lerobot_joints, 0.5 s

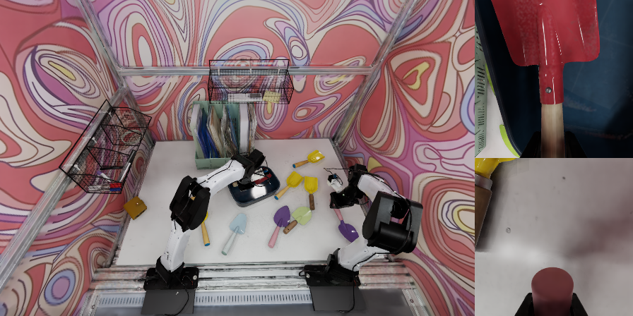R joints -21 93 58 -52 -6 -32, 270 -395 54, 9 7 -99, 18 -98 -5, 23. L joints -42 122 102 -55 -14 33, 379 22 89, 34 2 -94, -90 -30 -33, 18. Camera -127 55 880, 64 -1 -77, -2 -100 0
{"right_j1.pos": -21.4, "right_j2.pos": 93.4, "right_j3.pos": 58.2, "right_j4.pos": -51.6, "right_j5.pos": -5.6, "right_j6.pos": -32.2, "right_grip.pos": 24, "left_j1.pos": -41.9, "left_j2.pos": 122.4, "left_j3.pos": 102.1, "left_j4.pos": -55.2, "left_j5.pos": -13.6, "left_j6.pos": 32.9, "left_grip.pos": 19}

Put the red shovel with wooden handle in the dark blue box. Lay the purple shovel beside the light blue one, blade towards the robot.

{"right_j1.pos": -26.3, "right_j2.pos": 96.2, "right_j3.pos": 53.2, "right_j4.pos": -40.4, "right_j5.pos": -3.8, "right_j6.pos": -24.1, "right_grip.pos": 0, "left_j1.pos": -42.2, "left_j2.pos": 125.3, "left_j3.pos": 92.5, "left_j4.pos": -41.7, "left_j5.pos": -13.1, "left_j6.pos": 33.4, "left_grip.pos": 0}
